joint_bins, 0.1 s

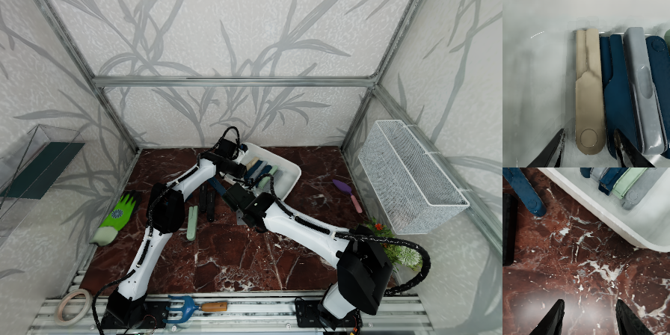R joints 49 95 73 -46 21 40, 293 -63 127, 49 3 -87, 8 -100 1, 46. L joints -27 150 134 -37 10 4, 557 -16 44, 44 -43 -79, -60 -80 10, 47. Camera -47 -60 795, 64 0 -77, -1 -100 0

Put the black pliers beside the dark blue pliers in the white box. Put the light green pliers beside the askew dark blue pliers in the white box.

130 135 138 125 129 130 125 131 107 99 138 125 126 124
